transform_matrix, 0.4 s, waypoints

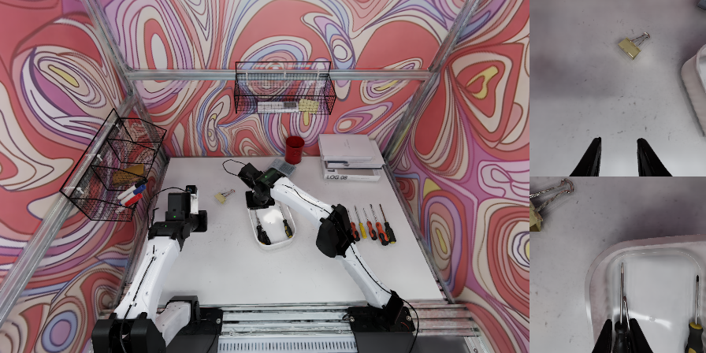R 389 93 95, 25 15 -95, 18 -98 -11, 15. L 296 296 164, 63 -1 -78, -1 -100 1, 31. Camera -129 68 898, 64 -1 -77, -1 -100 0
right matrix: 0.950 0.182 0.254 0.389 0.147 -0.977 0.154 0.093 0.276 -0.109 -0.955 0.095; gripper: 0.015
left matrix: 0.777 -0.011 0.630 0.296 -0.004 -1.000 -0.013 0.296 0.630 0.007 -0.777 0.164; gripper: 0.031

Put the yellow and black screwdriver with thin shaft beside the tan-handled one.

right matrix: 0.952 0.169 0.254 0.385 0.131 -0.978 0.162 0.095 0.276 -0.121 -0.954 0.017
left matrix: 0.776 -0.013 0.631 0.296 -0.004 -1.000 -0.014 0.296 0.631 0.008 -0.776 0.164; gripper: 0.030
